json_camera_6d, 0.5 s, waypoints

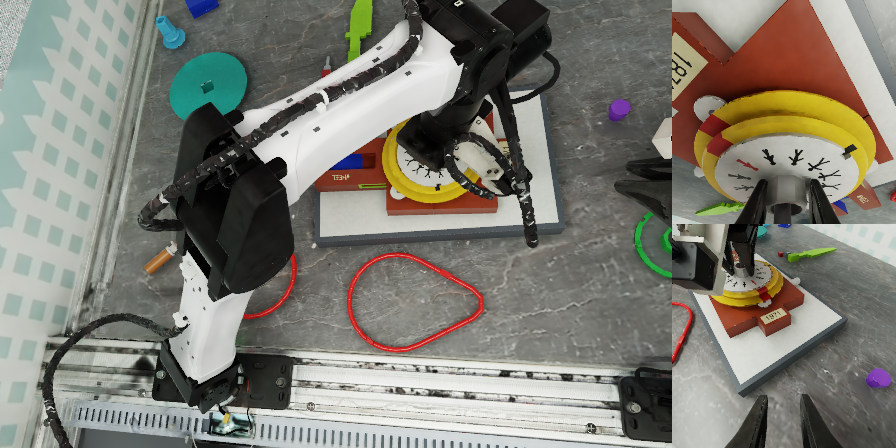R 347 -53 591, -61 -29 74, 57 -81 16, 24. L 131 -100 671, 6 21 98, -66 74 -12, 25. Camera 712, -20 -31 -93
{"right": {"position": [0.347, -0.053, 0.591], "rotation": [-0.550, -0.516, -0.657, 0.571, -0.806, 0.155], "gripper": 0.024}, "left": {"position": [0.131, -0.100, 0.671], "rotation": [0.750, 0.636, -0.183, -0.659, 0.743, -0.118], "gripper": 0.025}}

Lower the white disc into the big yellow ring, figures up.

{"right": {"position": [0.346, -0.053, 0.591], "rotation": [-0.549, -0.516, -0.658, 0.571, -0.806, 0.156], "gripper": 0.024}, "left": {"position": [0.129, -0.104, 0.670], "rotation": [0.744, 0.642, -0.184, -0.665, 0.738, -0.115], "gripper": 0.000}}
